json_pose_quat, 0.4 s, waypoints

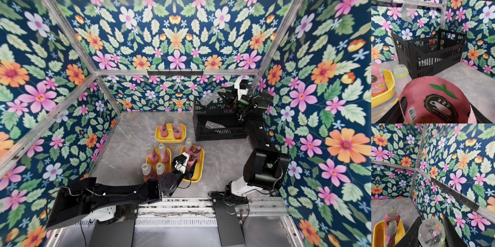R 418 -285 451, 60 79 16, 74 -62 26, 28. L 179 -98 224, 75 -65 -11, -65 -76 3, 63. Camera -56 -50 803, 63 -7 -78, -11 -99 0
{"right": {"position": [0.418, -0.285, 0.451], "rotation": [0.242, -0.538, -0.364, -0.721], "gripper": 0.028}, "left": {"position": [0.179, -0.098, 0.224], "rotation": [0.243, 0.702, -0.247, 0.622], "gripper": 0.063}}

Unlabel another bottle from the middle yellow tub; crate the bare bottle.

{"right": {"position": [0.452, -0.320, 0.413], "rotation": [0.232, -0.523, -0.355, -0.739], "gripper": 0.000}, "left": {"position": [0.186, -0.106, 0.215], "rotation": [0.167, 0.697, -0.139, 0.683], "gripper": 0.059}}
